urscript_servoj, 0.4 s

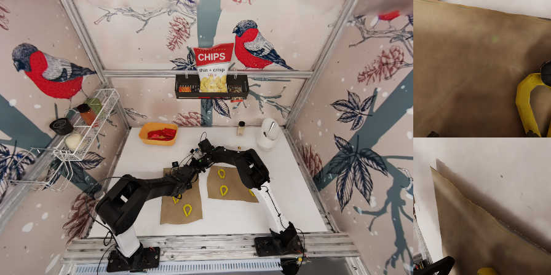R joints 33 141 102 -24 -49 32, 385 87 20, -15 80 -57, 12 -56 -82, 0. L joints -39 102 50 -16 -25 -47, 322 130 19, 54 11 -83, 21 -98 0, 62. Camera -112 35 858, 67 -7 -74, -8 -100 2
servoj([0.5781, 2.4630, 1.7747, -0.4169, -0.8596, 0.5604]) # right
rq_move(255) # right
servoj([-0.6831, 1.7724, 0.8667, -0.2723, -0.4294, -0.8136]) # left
rq_move(69) # left

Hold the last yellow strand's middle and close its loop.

servoj([-0.6831, 1.7724, 0.8666, -0.2721, -0.4316, -0.8136]) # left
rq_move(46) # left
